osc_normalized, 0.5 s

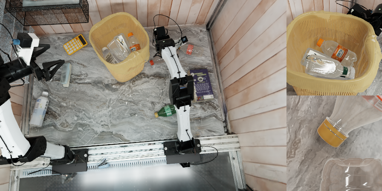R 554 -305 82, 38 -43 -82, -91 -35 -24, 93. L 350 187 488, 56 -73 -39, -78 -62 6, 80. Camera 21 -95 1075, 26 -2 -97, -8 -100 0

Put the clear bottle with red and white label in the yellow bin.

[0.002, -0.017, -0.102, 0.000, 0.020, 0.002, -0.98, 0.000, 0.000, 0.000, 0.000, 0.000, 0.000, -0.69]
